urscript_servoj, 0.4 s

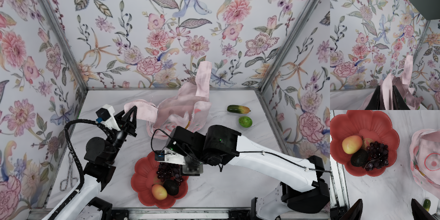R joints 71 90 100 -81 16 -24, 149 -9 254, 34 20 -92, 94 0 35, 70. L joints -21 48 26 41 5 -22, 294 176 352, 85 -42 32, -51 -80 32, 17. Camera -135 59 868, 64 0 -77, 0 -100 0
servoj([1.2349, 1.5728, 1.7422, -1.4080, 0.2850, -0.4268]) # right
rq_move(67) # right
servoj([-0.3710, 0.8418, 0.4556, 0.7158, 0.0834, -0.3801]) # left
rq_move(209) # left

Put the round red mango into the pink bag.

servoj([1.3664, 1.7086, 1.8280, -1.4559, 0.2478, 0.0153]) # right
rq_move(255) # left
